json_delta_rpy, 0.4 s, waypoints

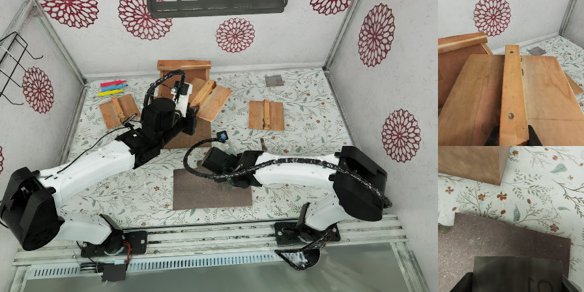R 217 -63 97, 61 11 -78, 21 -98 3, 63. L 339 32 249, 81 -47 -35, -50 -87 1, 19. Camera -186 -29 861, 53 -2 -85, -6 -100 -2

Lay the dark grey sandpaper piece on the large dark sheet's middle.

{"right": {"position": {"x": 5.5, "y": 43.8, "z": -25.4}, "rotation": {"roll": 2.6, "pitch": -1.3, "yaw": 0.5}, "grip": 0.61}, "left": {"position": {"x": -6.4, "y": 1.9, "z": -22.0}, "rotation": {"roll": 3.2, "pitch": 3.5, "yaw": -0.9}, "grip": 0.00}}
